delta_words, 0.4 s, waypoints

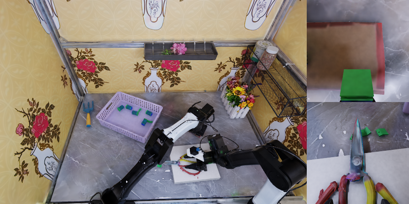R 169 865 364, -87 49 3, 4 1 100, 50. L 243 870 550, 16 95 26, 85 0 -52, 21. Camera 910, 0 74 67, 100 0 0

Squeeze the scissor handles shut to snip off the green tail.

R right 0 tipaway 0 open 1 L right 4 down 4 away 6 tipaway 1 tipright 1 close 4
